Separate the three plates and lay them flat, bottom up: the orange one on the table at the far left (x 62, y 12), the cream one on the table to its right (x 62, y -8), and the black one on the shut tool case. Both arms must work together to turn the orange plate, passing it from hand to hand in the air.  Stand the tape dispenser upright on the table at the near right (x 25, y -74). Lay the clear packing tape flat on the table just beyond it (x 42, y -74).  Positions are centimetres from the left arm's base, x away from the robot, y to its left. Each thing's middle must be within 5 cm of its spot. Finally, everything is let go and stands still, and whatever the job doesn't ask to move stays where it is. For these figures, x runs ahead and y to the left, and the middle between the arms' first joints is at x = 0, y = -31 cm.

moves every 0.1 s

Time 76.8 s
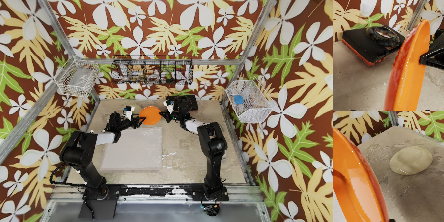C551 R485685395410523537543528586004 L459685388577518562564467430055

L501507503
L501507503
L501506502
L501503501
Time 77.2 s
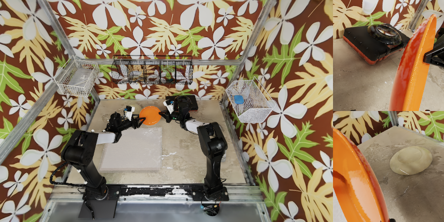C551 R485685395410523537543528586003 L458687389576519562564466431055

hold
hold
hold
hold
hold
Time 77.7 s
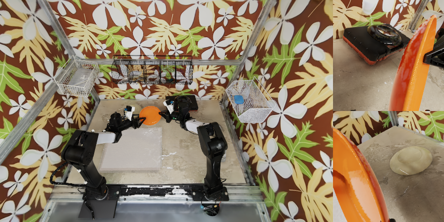C551 R485685395410523537543528586003 L459687389576518562564465431055

L500500500500500500460
L500500500500500501460
L500500500500500500464
L500500499500500500484
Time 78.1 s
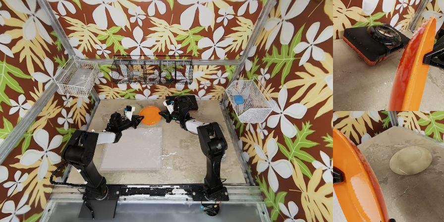C551 R485685395410523538543528586003 L459687389576518562564465432006

L500501499500500500494
L500501498500500501495
L500501498500501501495
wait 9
R500499499500499500537
R500499499500499500537
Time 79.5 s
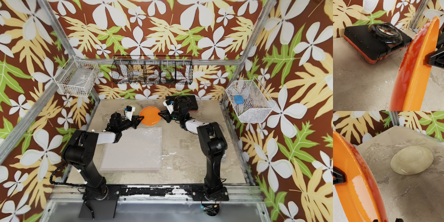C551 R485685395410522536542528586027 L459688389576520561564466431006

R507498498500500500524
R513498497 L499495502
R526495490 L493493502504497501495
R539492484 L487492501506497504495
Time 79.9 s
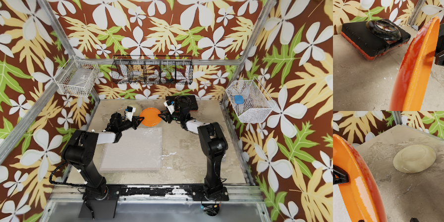C551 R488685393409523535541530586039 L459688388577521560564467430006

R549486480 L475491504513495513495
R549481479 L462490508518493521495
R537485480 L450492516523491531495
R526493481 L445496521527489538495
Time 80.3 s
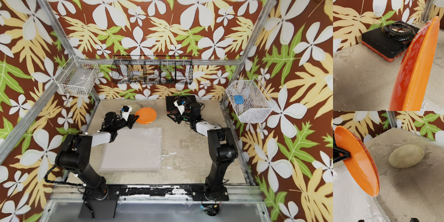C551 R502679390410521538542529586039 L448685390570524568571493430006

R513500485 L443498526529488543495
R506504488 L443495530532487546495
R504503492 L441490533533487547495
R504502493 L439486534534486548495
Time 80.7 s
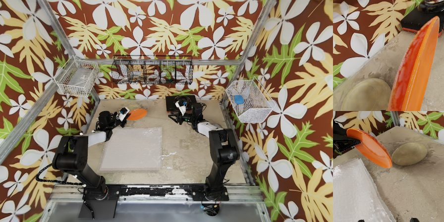C551 R503680388409521536541529587039 L432686396551529581569543441006

R504501494 L434489538531484548495
R504501494 L430493541529482547495
R504500496 L425501545524478546495
R503499498 L421504547521476545495
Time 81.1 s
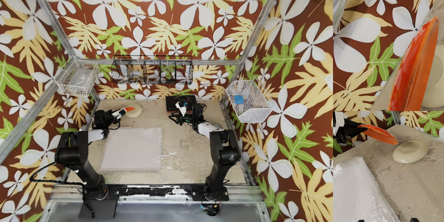C551 R504680386409522535541529587039 L412688407526526593546581464006

R502500500 L419503547520474544495
L417501547520473543495
L425507541518475537495
L434511536516477531495
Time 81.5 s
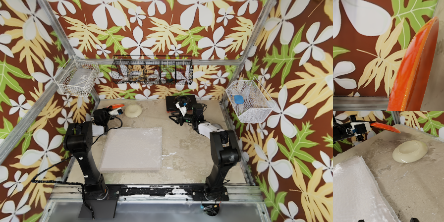C551 R504680386409522536541529587039 L391696421497518598514597482006

L452517527513483521495
L466520520511487514495
L478516512509492508495
L484513508508494504495
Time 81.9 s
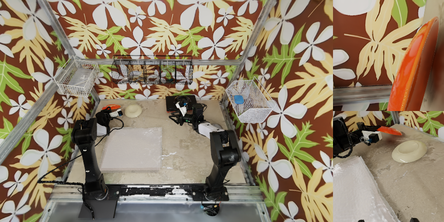C551 R504680386409522536541529586039 L383705427487511599500599488006

L487507505506495501495
L488508503504495500495
L489507501503495499495
L489506500502495499495
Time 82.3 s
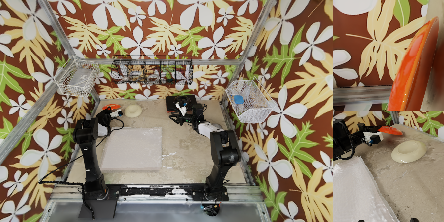C551 R504680386409522536541529586039 L382706427487508599499600492006

L489506500502495499495
L489506500502495499495
L490506500502496498495
L490505500502496498495
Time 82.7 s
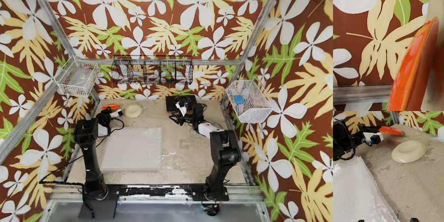C551 R504680386409522536541529586039 L382706428486507599498600493006

L491505500501496498495
L493504500500497498495
L496504500
L498504500
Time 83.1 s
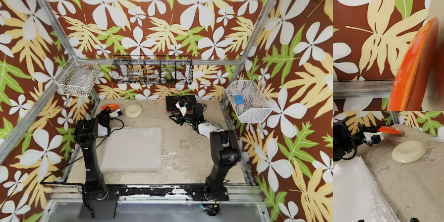C551 R504680386409522536541529586039 L380706428483506598499600494006

L500503500
L500503500
L501503500
L501503500
L501503500
L501503500
L501503500
L501503500
L501503500
L501503500
L501503500
L501503499
L500503499
L501503499
L500503499
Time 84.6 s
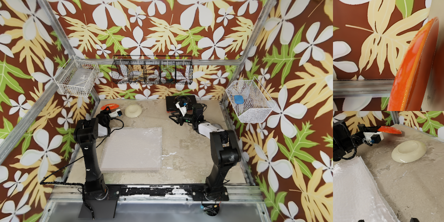C551 R504680386409522536541529586039 L380706428483506598500600494006

L500503498494500499540
L501503497489500498540
L501507496480500496537
L501500495475500495511
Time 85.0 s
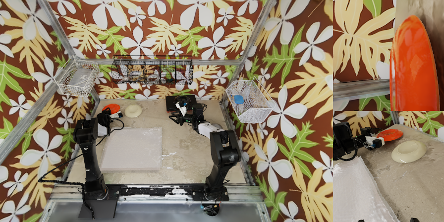C551 R504680386409522536541529586039 L380716426483525595503597475052

L501498495472500495505
L501503497470500494500
L502506489471500495500
L505509479472500495500
